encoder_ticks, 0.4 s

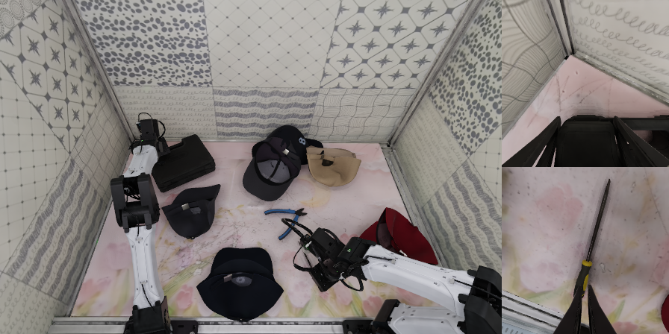R joints 48 72 38 -48 3 14, 145 -156 41, 12 7 -99, 54 -84 1, 9. L joints 10 146 126 -28 -14 -15, 632 456 63, 60 35 -72, 51 -86 0, 75. Camera -109 69 884, 63 -1 -78, 0 -100 1
2597,2866,2478,1507,2081,2211,9,2161,3705,3486,1724,1885,1874,75

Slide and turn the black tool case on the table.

2611,2874,2485,1506,2093,2336,36,2172,3695,3466,1726,1826,1813,63
